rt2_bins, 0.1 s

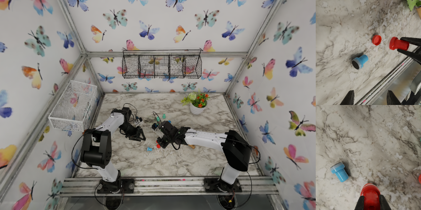R 241 55 82, 26 46 -85, 77 -63 -10, 17. L 239 168 109, -20 -60 -77, -17 -76 63, 42. Camera -128 75 887, 64 -1 -77, -1 -100 1

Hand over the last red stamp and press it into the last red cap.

0 127 129 128 126 127 131 255 128 129 127 129 124 121 139
